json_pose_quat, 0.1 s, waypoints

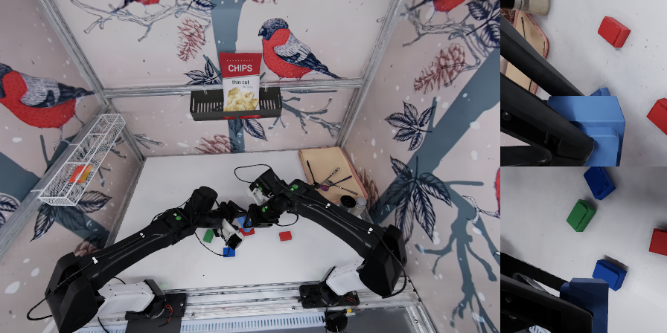R 192 -33 204, -4 61 -79, 24 -76 -60, 23. L 219 1 190, 23 -76 -61, -40 50 -77, 68. Camera -125 -28 871, 66 -2 -75, -5 -100 -2
{"right": {"position": [0.192, -0.033, 0.204], "rotation": [0.321, -0.939, -0.119, -0.019], "gripper": 0.023}, "left": {"position": [0.219, 0.001, 0.190], "rotation": [0.011, -0.237, 0.865, -0.442], "gripper": 0.068}}

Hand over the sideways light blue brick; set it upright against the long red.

{"right": {"rotation": [0.321, -0.940, -0.117, -0.021], "gripper": 0.012}, "left": {"position": [0.220, -0.001, 0.193], "rotation": [0.012, -0.232, 0.865, -0.445]}}
